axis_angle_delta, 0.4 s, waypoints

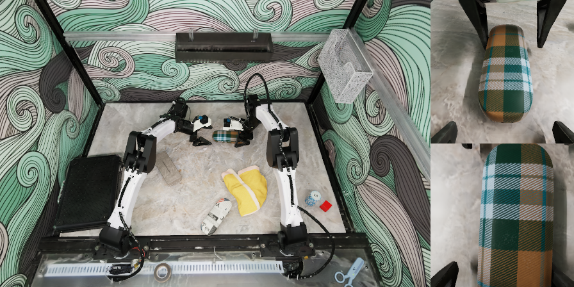R 485 -148 23, -2 46 -89, 100 -4 -4, 83. L 505 -16 22, -3 -88 -47, -100 4 -2, 89. Camera -162 -30 933, 56 -1 -83, -2 -100 1

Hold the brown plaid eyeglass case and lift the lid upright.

right position: 0.5 -0.6 2.4; rotation: 0.00 -0.88 -0.48 2.0
left position: -0.5 -0.4 0.0; rotation: -0.60 0.70 -0.38 2.6; gripper: 8.8
